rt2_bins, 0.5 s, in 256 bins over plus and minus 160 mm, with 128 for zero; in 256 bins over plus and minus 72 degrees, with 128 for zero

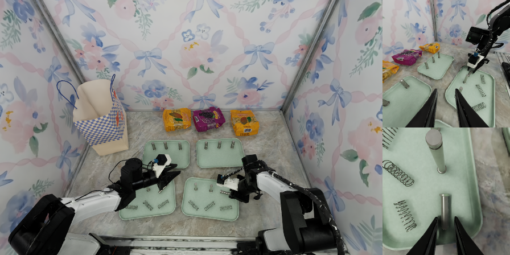R 226 -218 18, 11 40 -91, 95 -30 -1, 30. L 281 21 157, 42 -87 -26, -90 -43 2, 32. Camera -103 -56 878, 64 1 -76, -3 -100 -3

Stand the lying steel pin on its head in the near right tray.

0 128 128 128 128 129 128 255 128 128 128 128 128 128 168
